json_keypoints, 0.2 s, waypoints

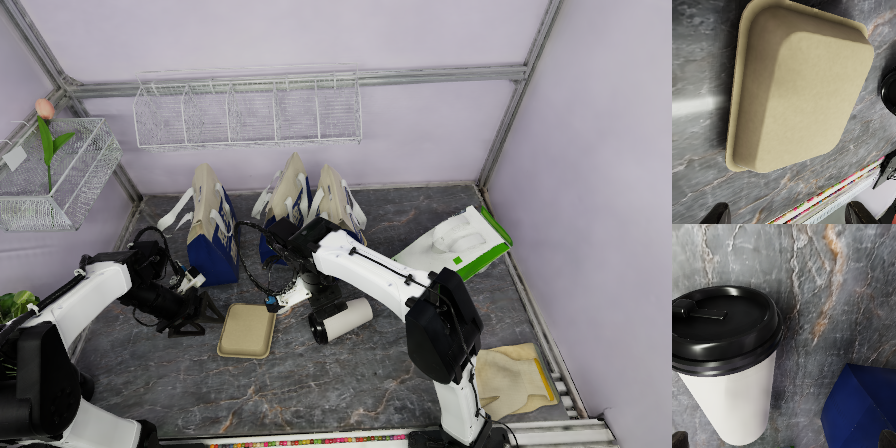R 293 -40 126, 16 -6 -99, 92 38 13, 94. L 245 213 100, -7 -57 -82, 14 -82 56, 61. Camera -88 -67 824, 64 -1 -77, -4 -100 -2
{"right": {"points": [274.3, -33.1, 243.9, 241.5, -61.9, 118.5, 345.5, -18.6, 132.8]}, "left": {"points": [254.1, 281.7, 197.7, 250.9, 179.8, 122.5, 239.7, 245.8, 77.1]}}

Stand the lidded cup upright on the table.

{"right": {"points": [267.4, -45.0, 239.6, 220.5, -83.6, 121.3, 326.0, -38.9, 120.3]}, "left": {"points": [263.4, 281.1, 171.1, 265.7, 179.7, 95.1, 263.3, 247.1, 49.0]}}
